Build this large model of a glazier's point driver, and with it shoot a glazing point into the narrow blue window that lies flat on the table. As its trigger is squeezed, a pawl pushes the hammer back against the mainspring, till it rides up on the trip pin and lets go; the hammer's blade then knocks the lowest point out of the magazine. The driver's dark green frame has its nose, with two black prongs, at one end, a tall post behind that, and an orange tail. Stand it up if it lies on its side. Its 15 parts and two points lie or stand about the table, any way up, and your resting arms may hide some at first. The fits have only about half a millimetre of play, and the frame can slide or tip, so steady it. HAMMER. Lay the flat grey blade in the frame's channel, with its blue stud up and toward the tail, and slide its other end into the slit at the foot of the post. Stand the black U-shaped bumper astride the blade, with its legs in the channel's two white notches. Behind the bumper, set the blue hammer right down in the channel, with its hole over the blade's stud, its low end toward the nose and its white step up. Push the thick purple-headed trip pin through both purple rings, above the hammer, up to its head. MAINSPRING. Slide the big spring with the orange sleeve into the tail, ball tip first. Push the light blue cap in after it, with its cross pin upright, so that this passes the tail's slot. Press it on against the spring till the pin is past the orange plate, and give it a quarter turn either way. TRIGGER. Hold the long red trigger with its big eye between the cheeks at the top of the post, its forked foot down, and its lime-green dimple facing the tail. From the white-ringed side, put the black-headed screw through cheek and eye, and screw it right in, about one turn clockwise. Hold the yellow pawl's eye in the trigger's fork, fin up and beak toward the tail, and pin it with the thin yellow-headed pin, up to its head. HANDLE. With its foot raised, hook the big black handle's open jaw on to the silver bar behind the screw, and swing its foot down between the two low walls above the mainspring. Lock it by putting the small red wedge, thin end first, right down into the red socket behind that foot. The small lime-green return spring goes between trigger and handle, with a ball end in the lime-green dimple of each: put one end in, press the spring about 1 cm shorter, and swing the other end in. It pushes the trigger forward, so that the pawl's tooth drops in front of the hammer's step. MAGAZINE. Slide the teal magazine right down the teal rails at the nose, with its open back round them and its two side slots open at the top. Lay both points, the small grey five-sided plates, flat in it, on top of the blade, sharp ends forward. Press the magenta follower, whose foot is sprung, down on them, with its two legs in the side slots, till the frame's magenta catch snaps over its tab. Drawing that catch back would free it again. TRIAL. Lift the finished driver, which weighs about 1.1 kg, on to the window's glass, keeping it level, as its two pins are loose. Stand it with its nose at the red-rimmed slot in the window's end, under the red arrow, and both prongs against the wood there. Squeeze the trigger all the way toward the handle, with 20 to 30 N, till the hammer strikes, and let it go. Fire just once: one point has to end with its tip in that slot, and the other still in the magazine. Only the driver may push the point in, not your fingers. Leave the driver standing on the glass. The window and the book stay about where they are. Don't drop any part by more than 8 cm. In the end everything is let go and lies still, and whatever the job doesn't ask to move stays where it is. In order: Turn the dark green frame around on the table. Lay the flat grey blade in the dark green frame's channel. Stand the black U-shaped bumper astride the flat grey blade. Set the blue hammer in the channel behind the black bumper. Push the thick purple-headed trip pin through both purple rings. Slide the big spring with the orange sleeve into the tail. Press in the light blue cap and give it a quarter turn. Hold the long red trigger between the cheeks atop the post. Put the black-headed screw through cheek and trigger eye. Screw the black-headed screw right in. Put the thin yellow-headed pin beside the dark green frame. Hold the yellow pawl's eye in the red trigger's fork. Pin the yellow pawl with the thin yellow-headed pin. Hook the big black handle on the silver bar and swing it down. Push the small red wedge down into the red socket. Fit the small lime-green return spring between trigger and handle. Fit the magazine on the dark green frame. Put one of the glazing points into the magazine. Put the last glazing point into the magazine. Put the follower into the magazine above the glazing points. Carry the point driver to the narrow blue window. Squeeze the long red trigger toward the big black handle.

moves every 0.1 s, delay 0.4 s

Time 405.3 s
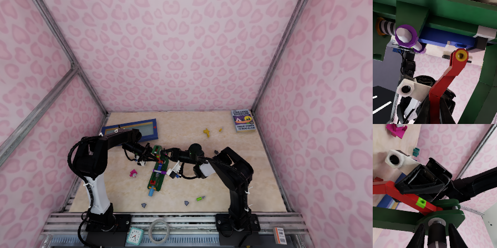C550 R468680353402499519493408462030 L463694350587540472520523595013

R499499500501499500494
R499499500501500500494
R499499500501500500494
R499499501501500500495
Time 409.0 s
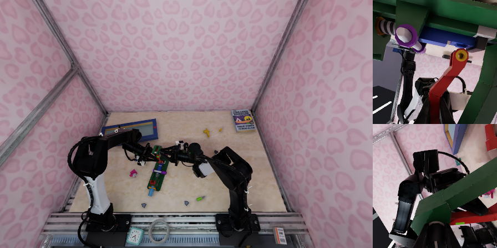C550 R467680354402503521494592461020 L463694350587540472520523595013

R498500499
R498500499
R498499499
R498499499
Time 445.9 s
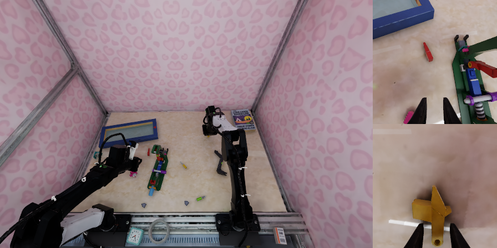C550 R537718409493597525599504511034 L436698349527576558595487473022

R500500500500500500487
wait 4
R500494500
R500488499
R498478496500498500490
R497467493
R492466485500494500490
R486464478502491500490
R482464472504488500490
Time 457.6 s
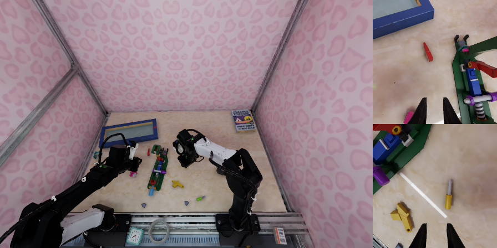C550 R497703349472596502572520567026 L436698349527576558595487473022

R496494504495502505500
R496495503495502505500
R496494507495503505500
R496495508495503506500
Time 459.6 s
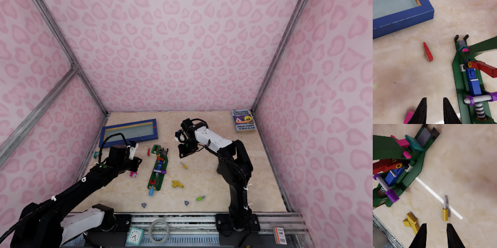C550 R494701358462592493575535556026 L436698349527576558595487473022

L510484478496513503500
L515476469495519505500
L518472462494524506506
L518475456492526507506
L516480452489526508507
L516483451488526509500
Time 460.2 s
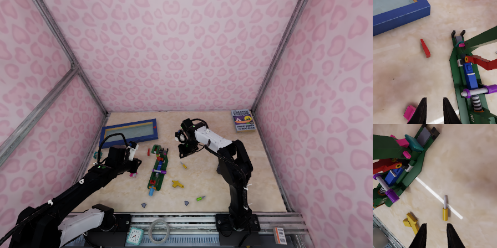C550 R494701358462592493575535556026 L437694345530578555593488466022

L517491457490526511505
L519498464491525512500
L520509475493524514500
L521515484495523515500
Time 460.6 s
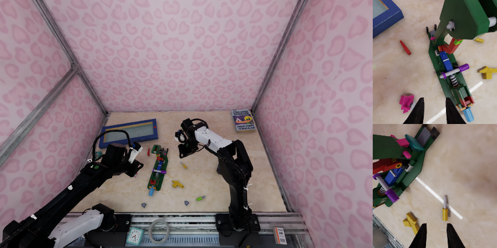C550 R494701358462592493575535556026 L444685334538582543582491444030

L521517491498522515500
L522515495500522515500
L522513497501522514500
L523512498502522514500
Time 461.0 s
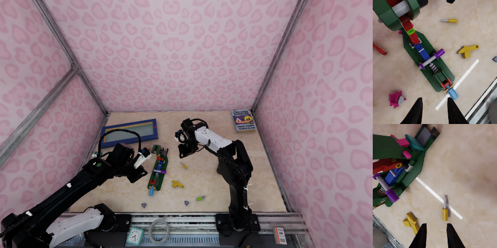C550 R494701358462592493575535556026 L451685325538589526565494424033

L523512499502522514500
L524513499502522515500
L523513499502522515500
L522514497501523515500
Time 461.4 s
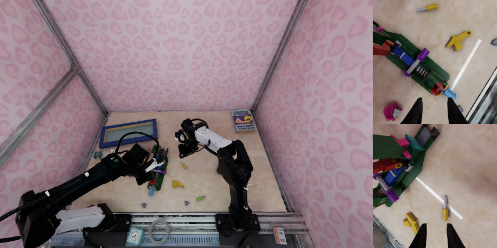C550 R494701358462592493575535556026 L459691323531594516546500411033

L520515496501523516500
L519515496500523516500
L518516495500523517500
L517516495500523517500
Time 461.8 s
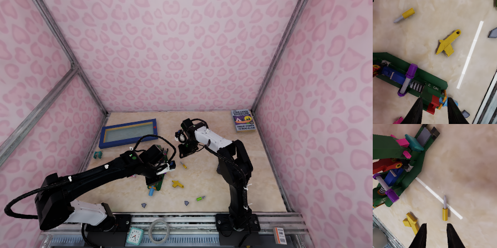C550 R494701358462592493575535556026 L468695323523596512527506404033

L517516494500523517500
L516516494500523518500
L514516494500523519500
L511516494499522518500
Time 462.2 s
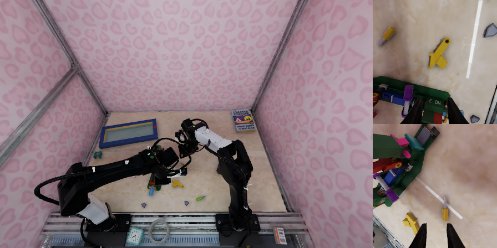C550 R494701357462592493575535556026 L478700323513599509500509400033

L503512494499517516500
L499511494499515515500
L497509494499513514500
L498509495499512514500
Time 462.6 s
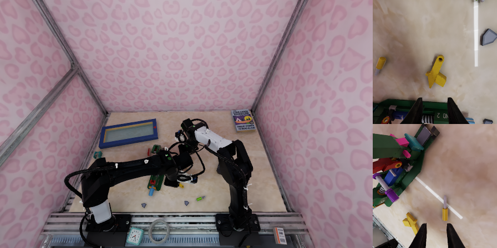C550 R495701357462592493575535556026 L488704323503600509476509403033

L496509494498511513500
L494508495498509512500
L493507494498508512500
L494507495498508512500
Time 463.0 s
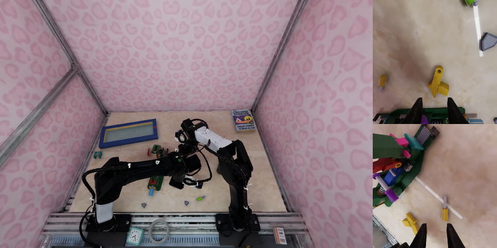C550 R495701357462592493575535556026 L492706322497599510463508407033

L496508494499508512500
L492507494498507511500
L489505494498505510500
L487504495498503509500
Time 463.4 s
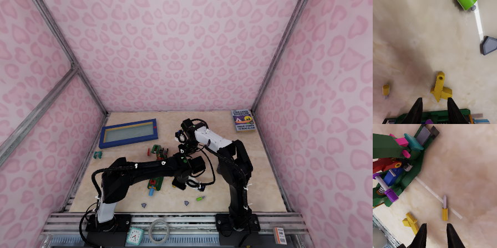C550 R495701357462592493575535556026 L494708323493599510456506410033

L488503496499502508500
L488504496499501508500
L488504496498501507500
L490503496498501507500
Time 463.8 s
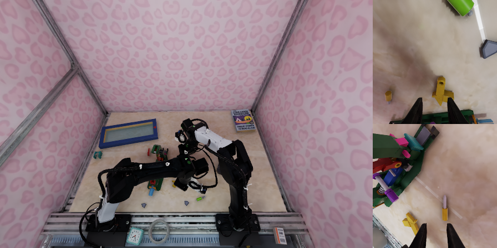C550 R495701357462592493575535556026 L495709322491599510452505412033

L492502497499501505500
L495501498
L497500499
hold
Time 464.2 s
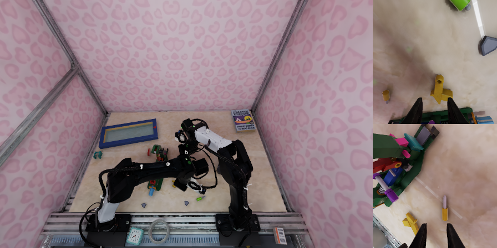C550 R495701357462592493575535556026 L494709322487599510451502413033

hold
hold
hold
L498502502498500499500
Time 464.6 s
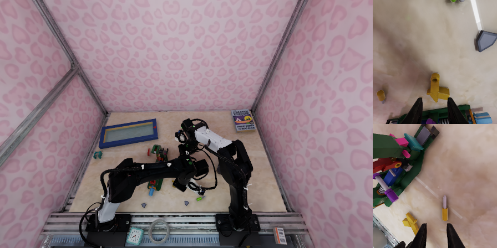C550 R495701357462592493575535556026 L493709321484598510451501413033

L497503504496500499500
L495507505492500498500
L494511506489500497500
L494516505490500498500
L495519502492500498500
L498519498494501498500
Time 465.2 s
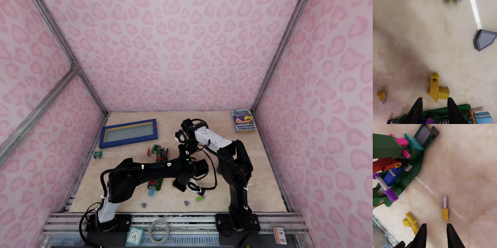C550 R495701357462592493575535556026 L492709321485599508449499414033

L500517498495501498500
L501514500497500497500
L501515501497499498500
L499514501498499498500
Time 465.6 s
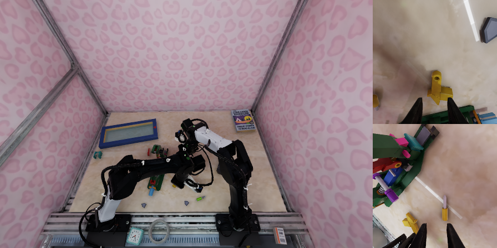C550 R495701357462592493575535556026 L490713323485599502449494414033

L500513501498498498500
L500512501498498498500
L501509501498498498500
L500508501498498498500
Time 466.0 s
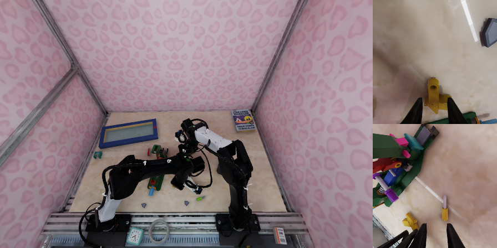C550 R495701357462592493575535556026 L490716323486599501448493415033

L499507501
L499507501498498499500
L499506501
L499505501
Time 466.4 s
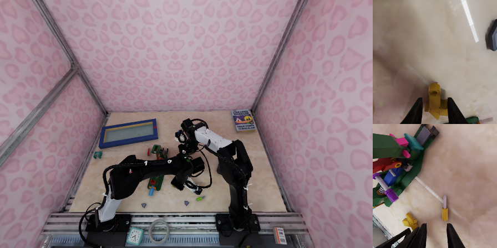C550 R495701357462592493575535556026 L490717323486599501448494415033

L499505500
L500503500
L501502499
hold
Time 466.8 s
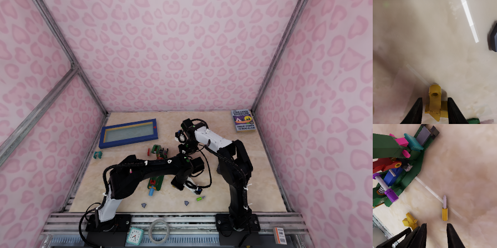C550 R495701357462592493575535556026 L490718323487599500449493414033

hold
hold
hold
L499500500500500500467
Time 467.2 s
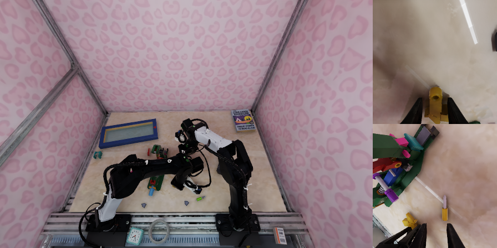C550 R495701357462592493575535556026 L490719323487599499449493414033

L499500500500500500467
L500500500500500500487
L500499500500500500488
L499500500500500500488
hold
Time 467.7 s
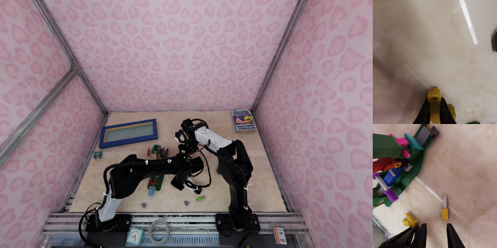C550 R495701357462592493575535556026 L490719323487599499449493414014

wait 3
L500493500
L499486500
L497475499499498499490
L494464498497495499490
L488461496495489495490
L485459495494483491490
L480463492492479488490
L477471489489477489490
L480477488489477489490
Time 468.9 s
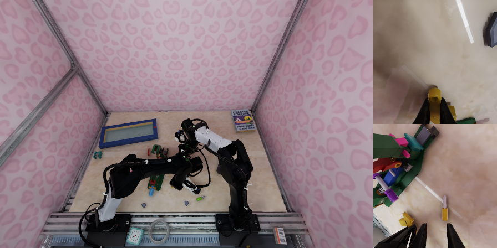C550 R495701357462592493575535556026 L487716322486599495452488413014

L484478489489477488490
L489478491491479487490
L493478493492481487490
L496480494494483488490
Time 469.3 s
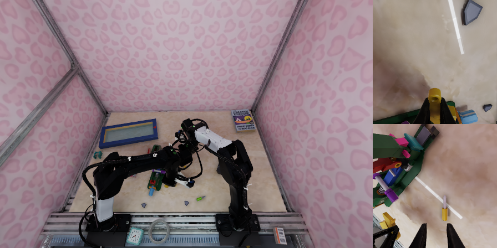C550 R495701357462592493575535556026 L478709320496599483472483406014

L498482495494485489490
L498483495495487490490
L498483496495487490490
L496483496495487490490
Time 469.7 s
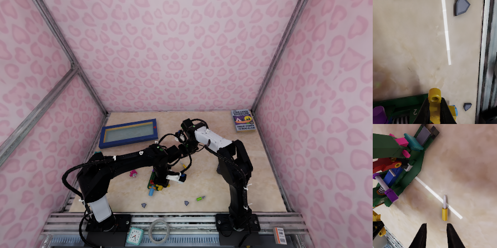C550 R495701357462592493575535556026 L471706317508596475490475404014

L496482496495487491490
L495482497495488492490
L495483496495488492490
L493483495494488493490
